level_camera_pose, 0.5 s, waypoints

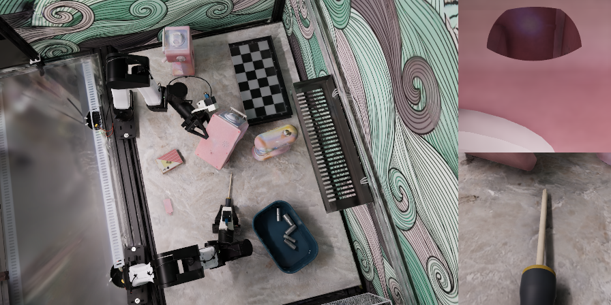R -7 1404 125, 4 34 94, 100 0 -4, 39. L -76 1306 388, 69 14 -71, -37 -77 -51, 46. Camera 1417, 0 97 24, 100 0 0
R498851281504534594600500496039 L481827347569514429463423449046

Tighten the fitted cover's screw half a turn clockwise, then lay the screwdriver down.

R498852281504534594600501496000 L481827346568515428463422449001
